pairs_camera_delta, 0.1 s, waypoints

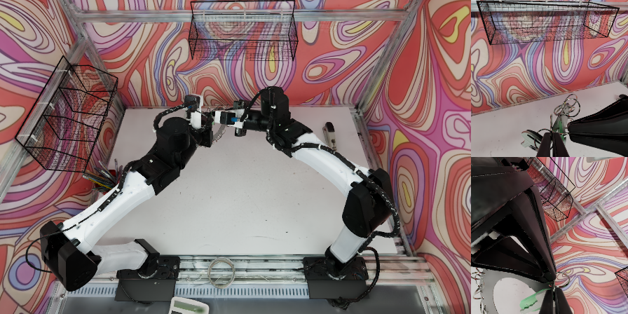R -55 -125 775, -93 -19 31, 13 -97 -19, 1. L -88 -119 773, 32 -68 66, 95 26 -20, 1. Camera 937, -2 -56 -83

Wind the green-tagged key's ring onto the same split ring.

R: position x=-1 y=+0 z=-5 rotation rx=+0.7 ry=-0.6 rz=-0.4 grip=-1 | L: position x=+1 y=+1 z=+2 rotation rx=-0.5 ry=-0.4 rz=-0.1 grip=-1
